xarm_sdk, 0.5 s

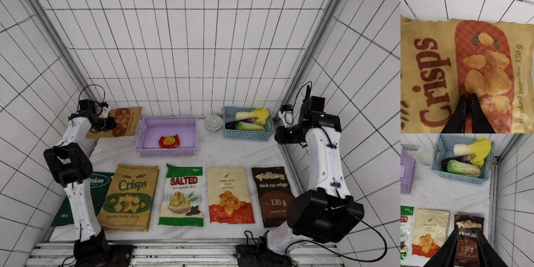R 384 -400 258, 50 4 -86, 7 -100 0, 32. L 599 432 108, 60 -12 -79, 0 -99 15, 6. Camera -54 -65 801, 65 0 -76, 0 -100 0
right.set_servo_cartesian([384.1, -400.5, 257.5, -179.9, -30.4, 4.2])
right.set_gripper_position(295)
left.set_servo_cartesian([599.1, 432.1, 108.1, 169.1, -36.4, 6.3])
left.set_gripper_position(58)

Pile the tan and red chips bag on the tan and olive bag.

right.set_servo_cartesian([384.1, -400.4, 257.5, -179.8, -30.4, 4.2])
right.set_gripper_position(291)
left.set_servo_cartesian([520.6, 400.4, 142.2, 171.3, -35.8, -10.2])
left.set_gripper_position(35)
